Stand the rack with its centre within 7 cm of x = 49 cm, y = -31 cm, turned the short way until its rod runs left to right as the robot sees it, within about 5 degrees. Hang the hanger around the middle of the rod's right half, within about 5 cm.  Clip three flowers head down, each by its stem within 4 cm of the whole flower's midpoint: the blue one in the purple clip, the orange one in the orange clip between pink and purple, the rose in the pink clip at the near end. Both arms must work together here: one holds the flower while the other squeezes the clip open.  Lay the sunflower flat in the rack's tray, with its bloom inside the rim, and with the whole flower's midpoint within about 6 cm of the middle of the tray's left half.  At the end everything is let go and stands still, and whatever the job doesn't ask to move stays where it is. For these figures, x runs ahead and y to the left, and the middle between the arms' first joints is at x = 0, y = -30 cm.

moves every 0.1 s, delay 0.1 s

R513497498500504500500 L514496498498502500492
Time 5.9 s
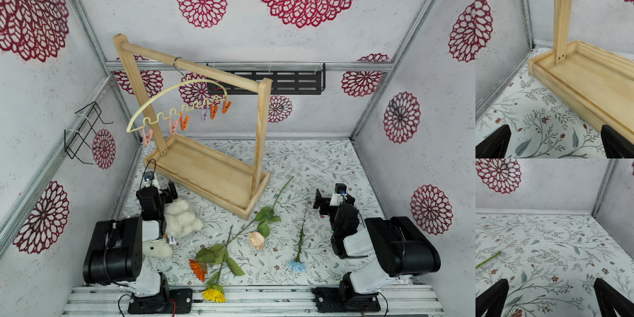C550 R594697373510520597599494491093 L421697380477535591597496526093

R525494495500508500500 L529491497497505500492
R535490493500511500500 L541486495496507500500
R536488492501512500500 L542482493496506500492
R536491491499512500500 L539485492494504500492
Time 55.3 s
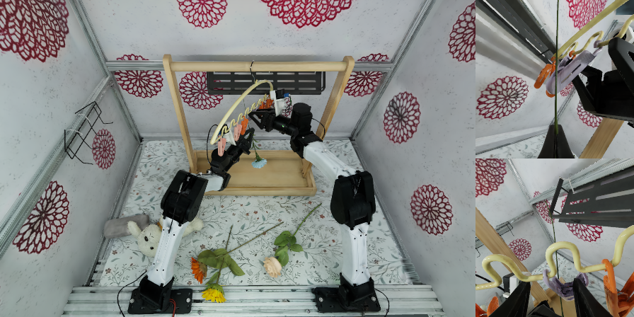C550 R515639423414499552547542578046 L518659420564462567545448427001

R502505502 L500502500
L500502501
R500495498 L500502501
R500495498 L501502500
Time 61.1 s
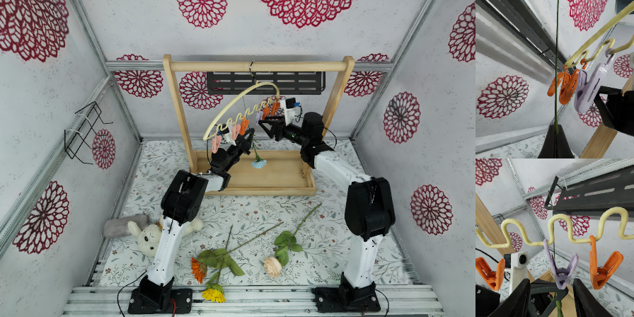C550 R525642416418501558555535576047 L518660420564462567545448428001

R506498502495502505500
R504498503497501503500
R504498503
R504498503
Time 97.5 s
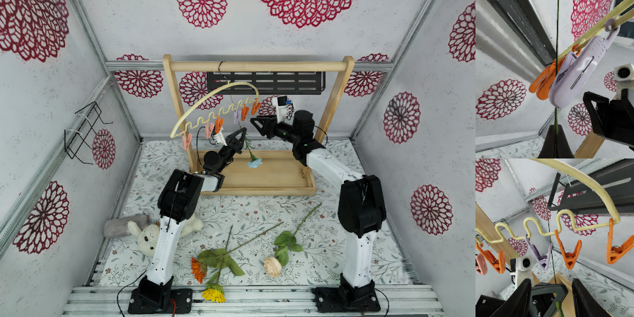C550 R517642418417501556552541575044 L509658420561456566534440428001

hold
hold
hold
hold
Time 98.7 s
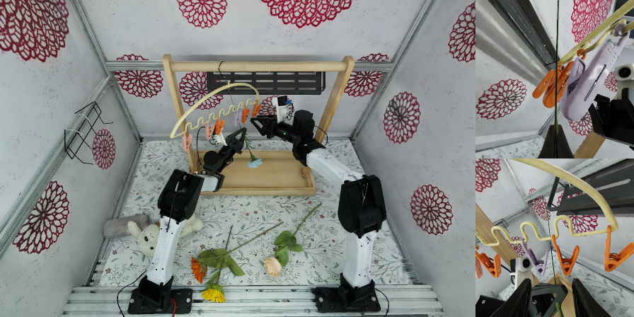C550 R517641418418501557552541575044 L509659420561456566534439428001

hold
hold
hold
hold
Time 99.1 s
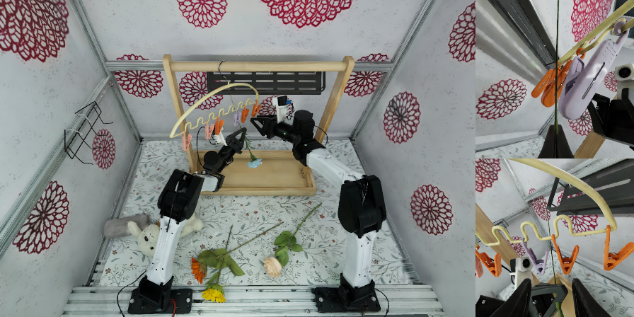C550 R517641418418501557552541575044 L509659420561456566534439428001

hold
hold
hold
hold
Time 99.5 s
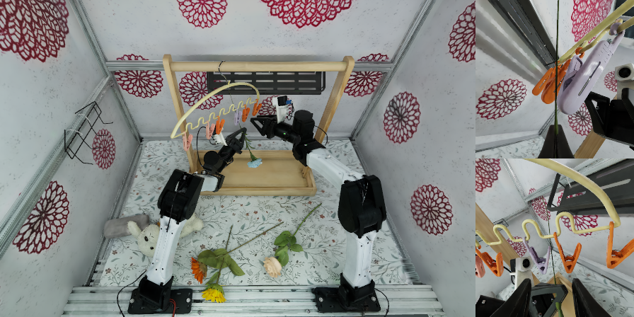C550 R517641418418501557552541575044 L509659420561456566534439428001

hold
hold
hold
hold
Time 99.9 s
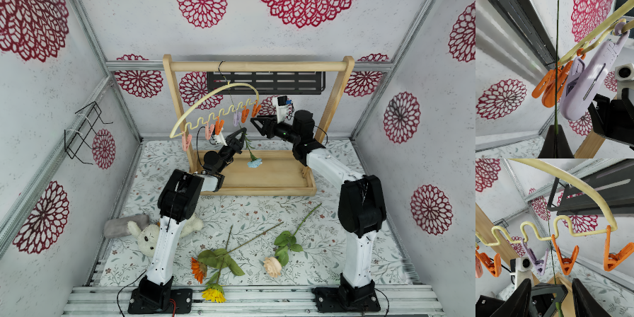C550 R517641418418501557552541575044 L509659420561456566534439428001

hold
hold
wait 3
R492493495502502499500
R483487490504504497500
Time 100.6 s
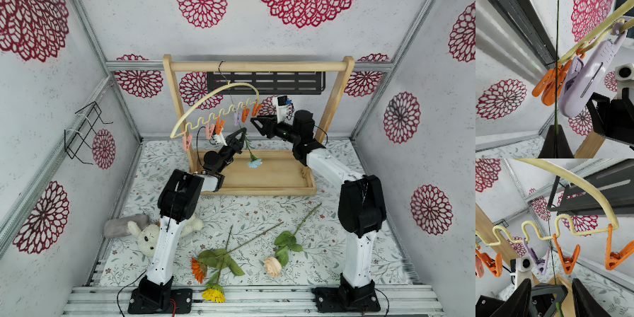C550 R517641418418501557552541575044 L509659420561456566534439428001

R477481486506506495500
R471480482507506494500
R472482484506507493500
R476484489506509493500
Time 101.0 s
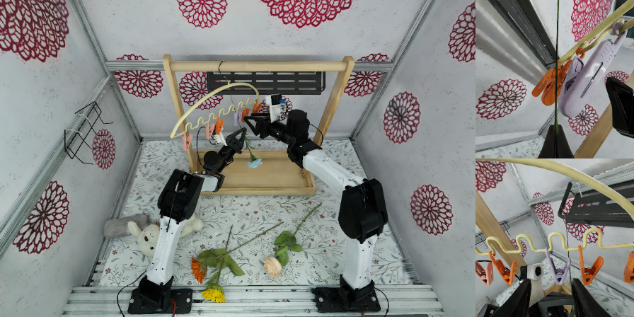C550 R509635412420499560556533576044 L509659420561456566534439428001

R478483491505510493496
R478480490506510493500
R486483494505508495500
R495488498503505497500
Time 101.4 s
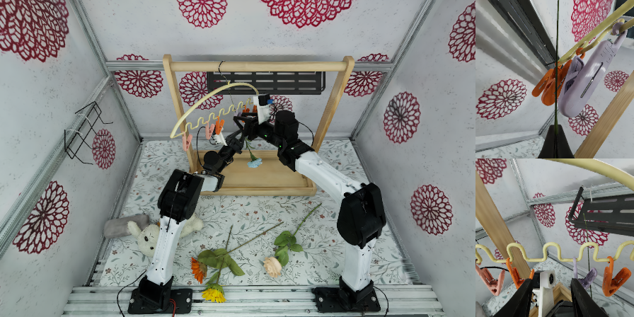C550 R501630408424501565563525574041 L509659420561456566534439428001

R502494503501504498500
R503498504500503498500
R502497503
R501496502
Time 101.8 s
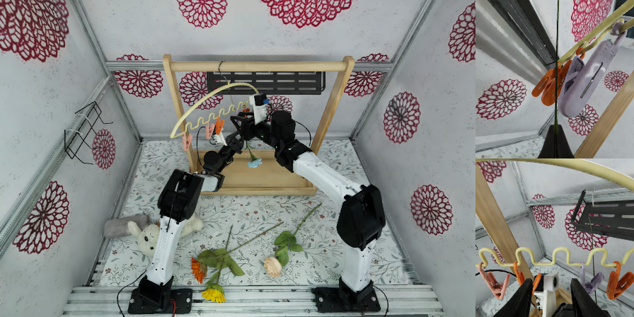C550 R499629407426501567566522572041 L509658420561456566534439428001

R501496502
R500498501
hold
R500502501
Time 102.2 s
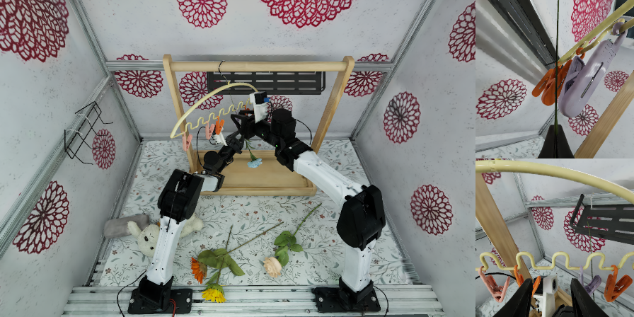C550 R500628407426501568566521572041 L509659420561456566534439428001

R500502501
hold
hold
R498500507
R497499513501500499500
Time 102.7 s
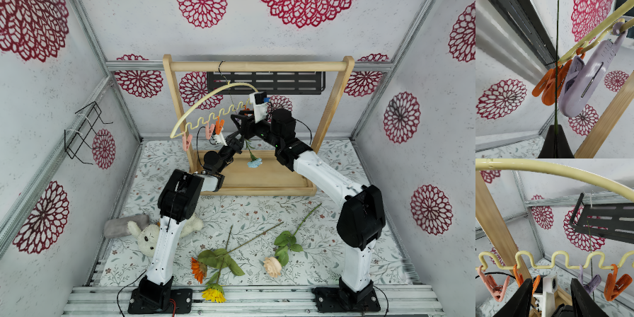C550 R500628407426501568566521572041 L509659420561456566534439428001

R494501518
R491513522
R486526523496500496500
R483530522495500496500
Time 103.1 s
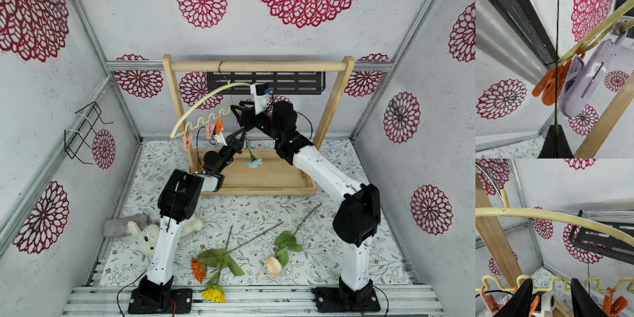C550 R499620411427496568566518572041 L509659420561456566534439428001

R482527520495500496500
R482523518496500497500
R487521514496500498500
R490522509496500498500
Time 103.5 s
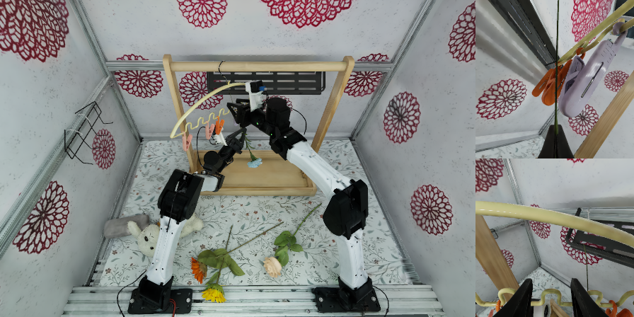C550 R496622416427497569567518572041 L509659420561456566534439428001

R491523505496499497460
R491522505496499498460
R492521505496499498482
R492528506495499497500
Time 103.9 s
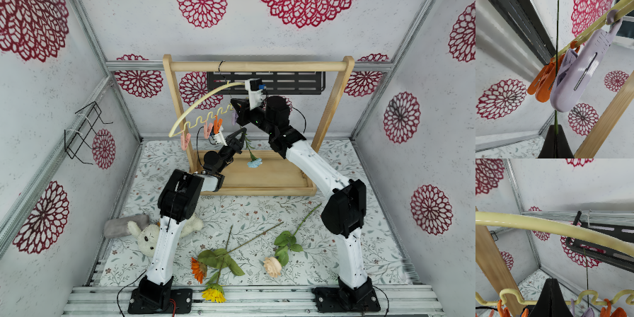C550 R496621417428496569567518572000 L509659420561456566534439428001

R492525505495500497500
R494516502497499498500
R504505499
R515496499
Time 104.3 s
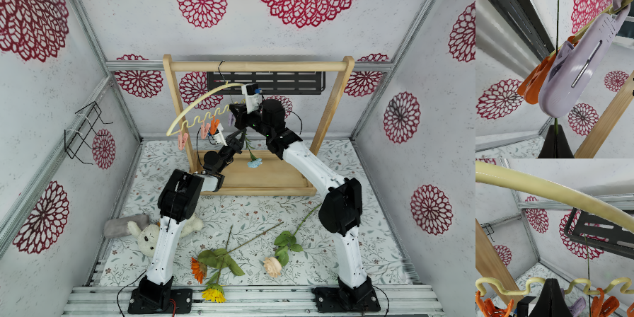C550 R494628418427502569568519571000 L509659420561456566534439428001

R527494498501498501500
R537487496502497502500
R534484496502498501500
R533484496
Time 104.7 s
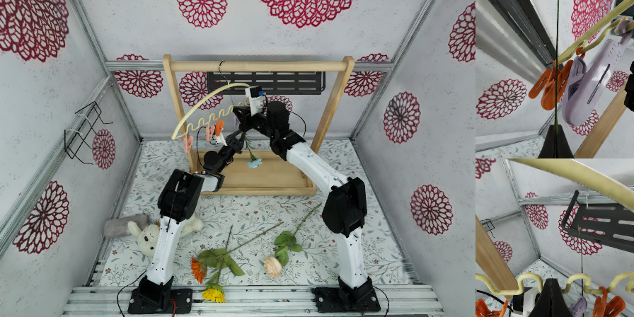C550 R499630419426503567566520572000 L509659420561456566534439428001

R527486494502497501500
R527485491502497501500
R521476490504497502500
R520470489506497503500
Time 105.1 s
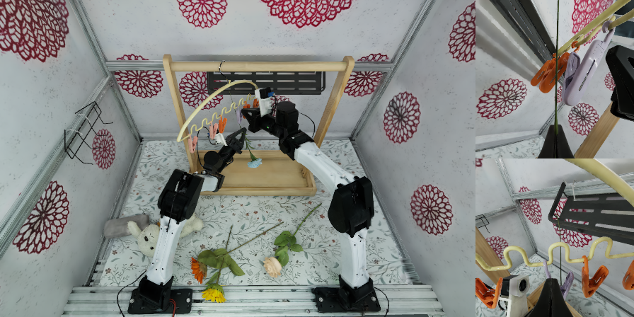C550 R507635421426507567567522571000 L509659420561456566534439428001

R517468487507497503500
R517471487506497503500
R517471489507498503500
R516471490507498503500
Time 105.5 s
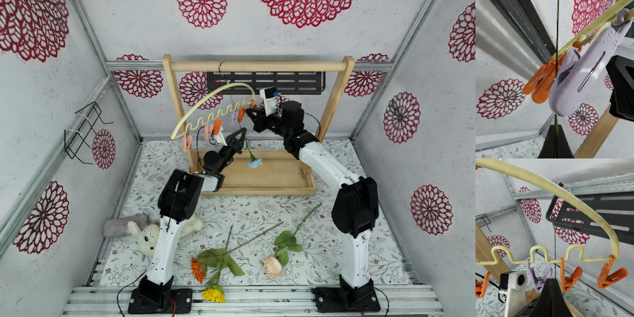C550 R510634420425507566565523572000 L509659420561456566534439428001

R515472490507499503500
R514473489507499503500
R514474489507499503500
R512472490507499503500
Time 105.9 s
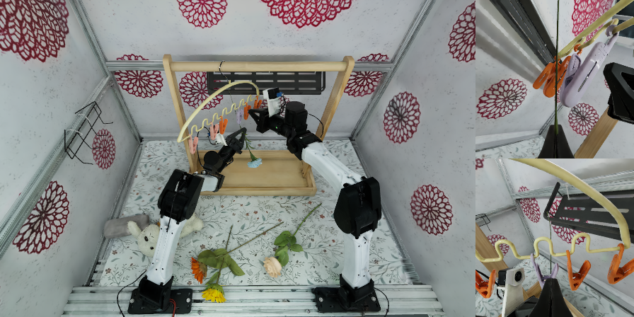C550 R512635420425507566565523572000 L509659420561456566534439428001

R510470490507499503500
R509469490507499503500
R508470490507499503500
R508470490507499503500
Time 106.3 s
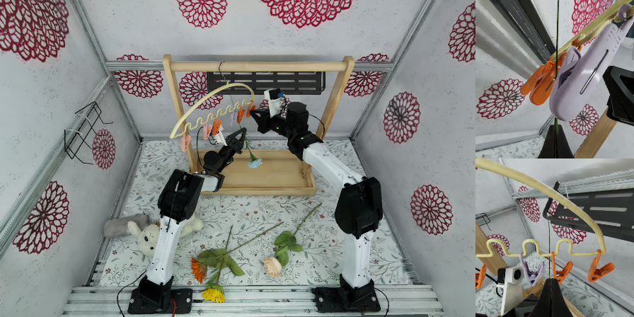C550 R513635420425507565565523573000 L509659420561456566534439428001

R508470490507499503500
R507473491506499502500
R505481494505500502500
R501494498
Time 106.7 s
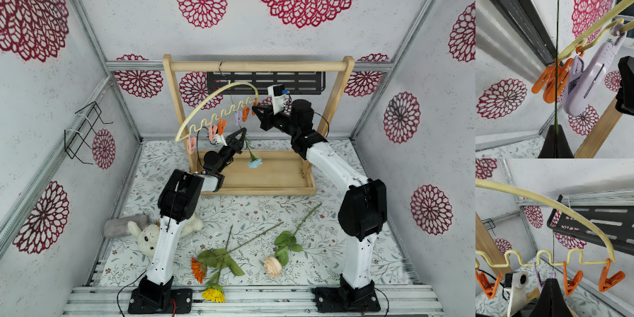C550 R515628418424501565564520574000 L509659420561456566534439428001

R499505502
R499510503
R499510503
R499509503
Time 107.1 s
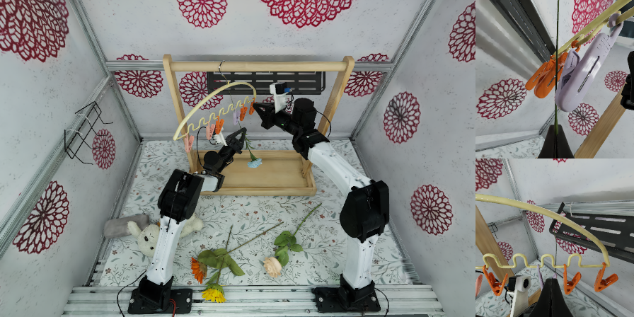C550 R516626417424499565564519575000 L509659420561456566534439428001

R499507503
R499506503
R499505502
R499506502
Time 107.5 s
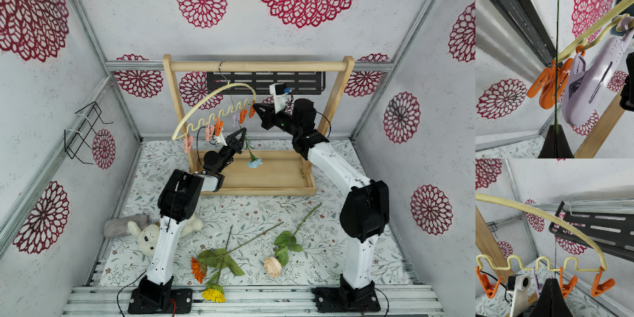C550 R516626417424499565564519575000 L509659420561456566534439428001

R499505502
R499506502
R499505502
R499505502
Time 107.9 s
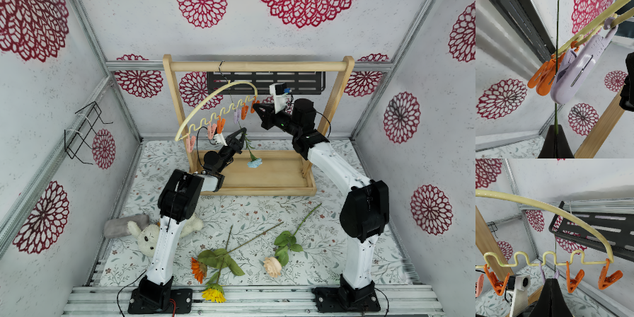C550 R516626417424500565564519575000 L509659420561456566534439428001

R499504501
hold
hold
hold
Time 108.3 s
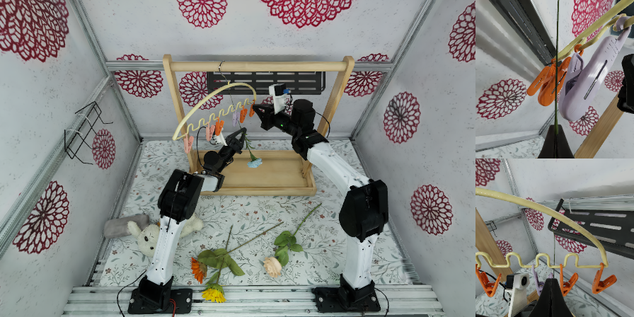C550 R515628418424500565564520574000 L509659420561456566534439428001

hold
hold
hold
hold
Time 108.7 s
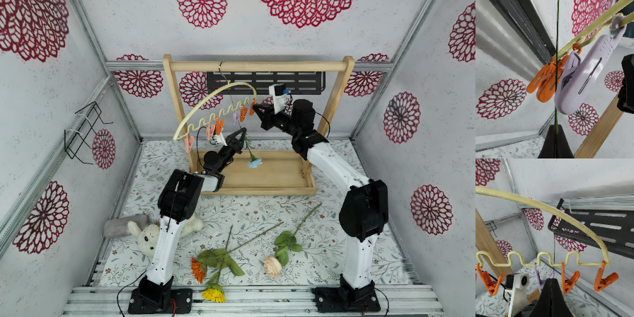C550 R515628418424500565564520574000 L509659420561456566534439428001

hold
hold
hold
hold
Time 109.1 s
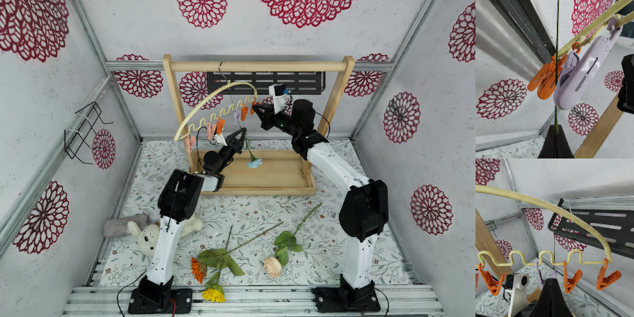C550 R515628418424500565564520574000 L509659420561456566534439428001

hold
hold
hold
hold
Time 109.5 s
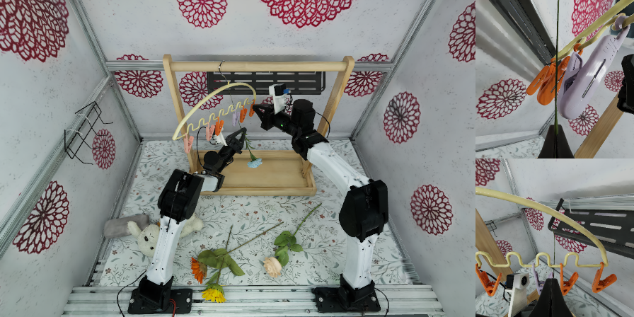C550 R515628418424500565564520574000 L509659420561456566534439428001

hold
hold
hold
hold
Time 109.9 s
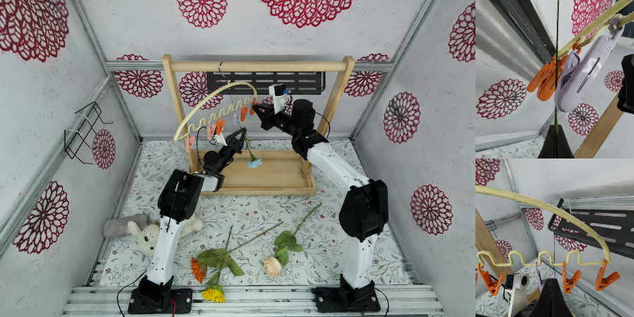C550 R515628418424500565564520574000 L509659420561456566534439428001

hold
hold
hold
hold
hold
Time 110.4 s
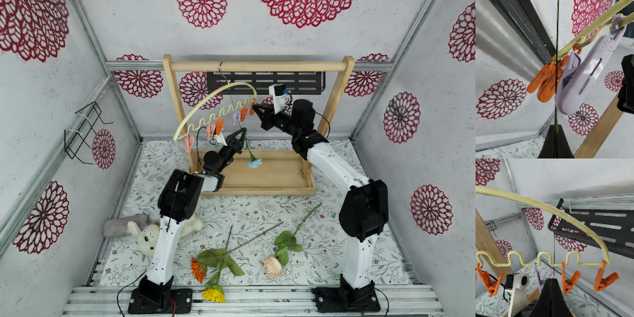C550 R515628418424501565564520574000 L509659420561456566534439428001

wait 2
R490500493500499500515
R480500487499498500515
R473499482500498500527
R469495478501498500516
R477493482501499501508
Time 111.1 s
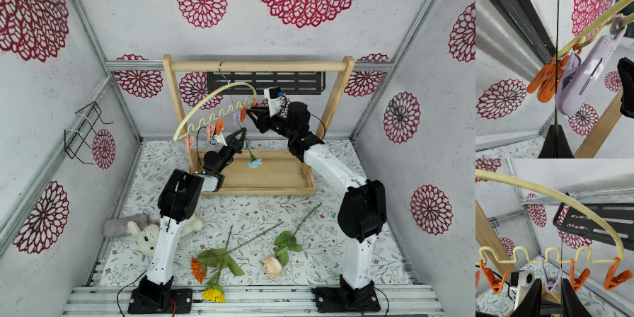C550 R510631415423503563562521575026 L509659420561456566534439428001

R484488487502500501510
R489484492503501502510
R490483493503501502506
R489483493503501502500
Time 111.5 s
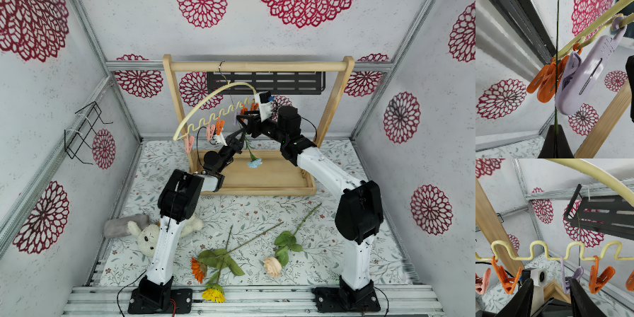C550 R504633412422504562562521576039 L509659420561456566534439428001

R489483496503501502500
R491483500503501502500
R492483503503501502500
R491487506503500502500
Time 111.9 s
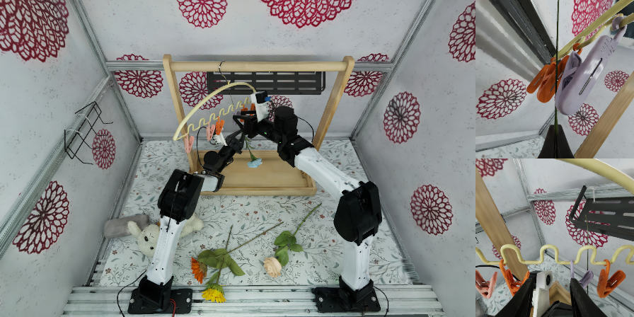C550 R501630410422503563562520576040 L509659420561456566534439428001

R491495507
R492500505
R494500503
R495496501
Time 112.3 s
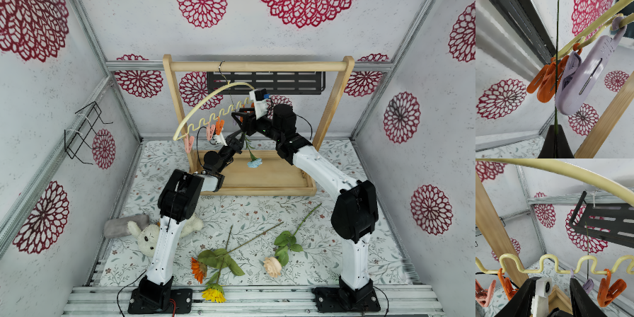C550 R500630412422502563562520576040 L509659420561456566534439428001

R495494500
R495494500
R496495500
R498498501
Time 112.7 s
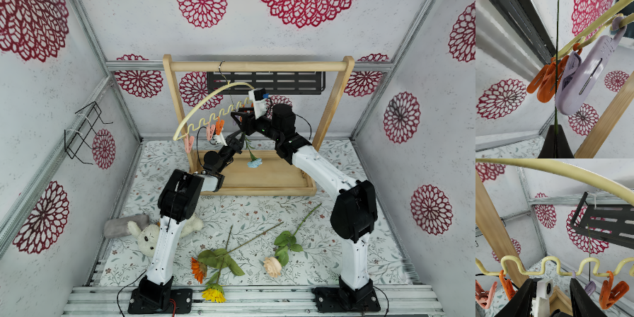C550 R499629412422501562561520576040 L509659420561456566534439428001

hold
hold
hold
hold
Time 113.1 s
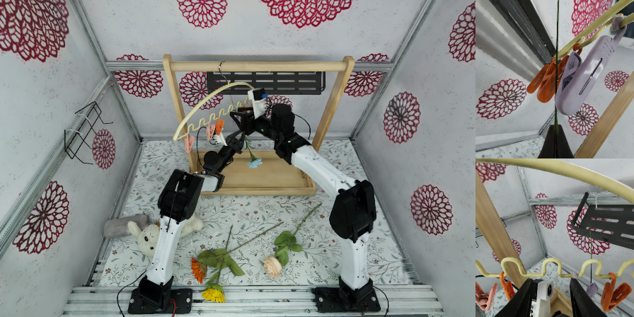C550 R498629412422501562561520576040 L509659420561456566534439428001

R500498500
R500498500
hold
hold
hold
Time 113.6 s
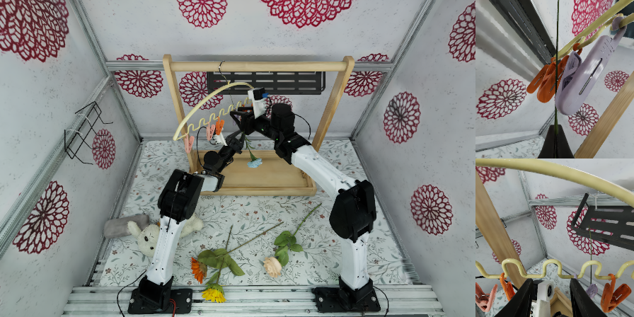C550 R498628412422501562561520576040 L509659420561456566534439428001

hold
R499498502
R498495503
R495495506
R492498507
R490503507
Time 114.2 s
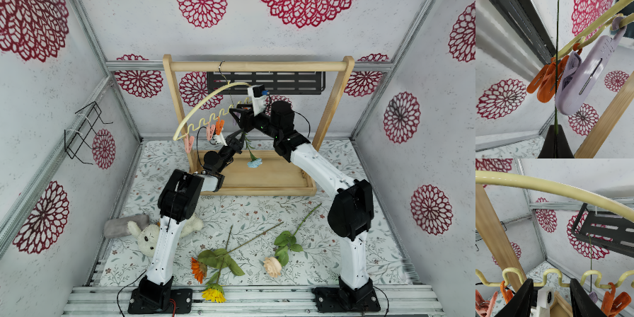C550 R498625413422499563561519577040 L509659420561456566534439428001

R490508506497500499500
R491509505497500498500
R492507505497500499500
R492505505
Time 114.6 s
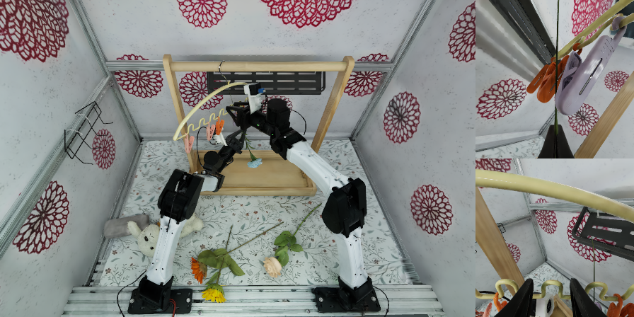C550 R495626416422499563561519577040 L509659420561456566534439428001

R492504505
R493505503
R496506501
R498506500
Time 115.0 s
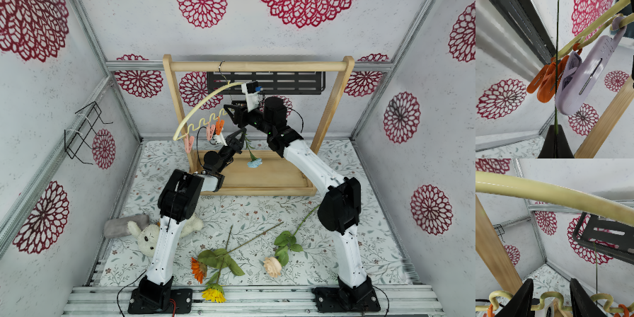C550 R493625417422499563561519577040 L509659420561456566534439428001

R499505500
R499505500
R499505500
R499504500
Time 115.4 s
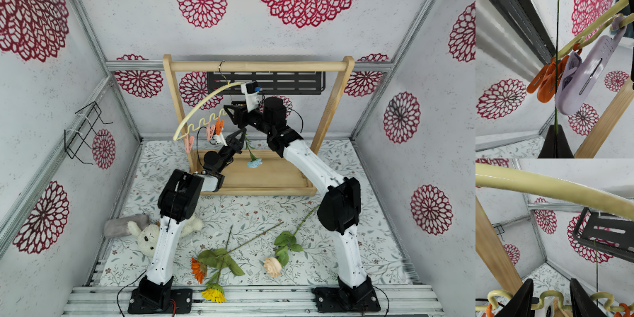C550 R493626418422500563561520576040 L509659420561456566534439428001

R499503500
R499503500
R499502500
hold
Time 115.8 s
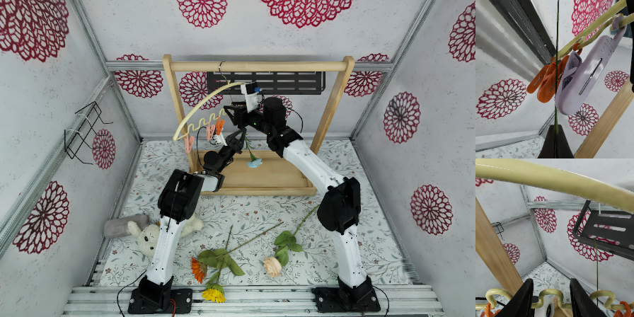C550 R493627418422501563561520576040 L509659420561456566534439428001

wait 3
R500501500
R500503499
R500503499500500500460
R500503499500500500460
R500502499500500500477
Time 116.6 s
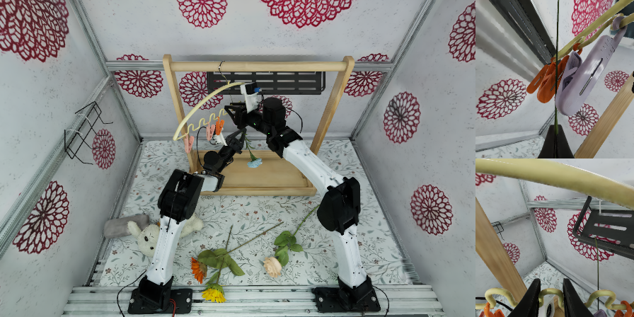C550 R492627417422501563561520576024 L509659420561456566534439428001

R500502499500500500477
R500502499500500500477
R508500499
R518498499
R530499499
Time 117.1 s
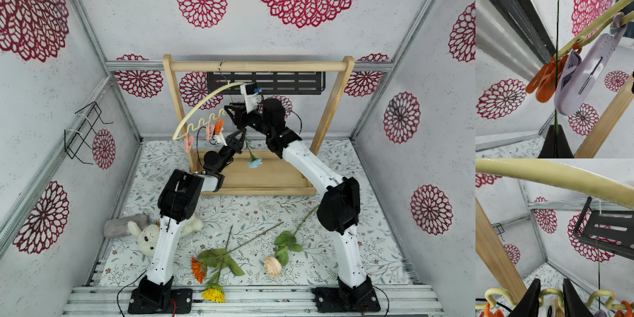C550 R492627417422499563561521576025 L509659420561456566534439428001

R539499498
R545499500
R544498502
R536499501
